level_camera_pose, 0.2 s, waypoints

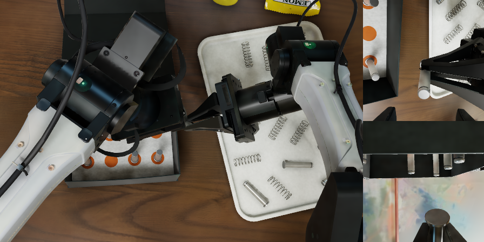R 92 733 180, -85 49 -18, 19 -2 -98, 10. L 52 670 173, 47 88 10, 86 -48 16, 41. Camera 872, 10 96 24, 99 -11 0
R523683295415549482519498402010 L513668293547588510586452516041

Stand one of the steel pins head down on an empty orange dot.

R523683295415549482519498402000 L513669293548587508586451517040
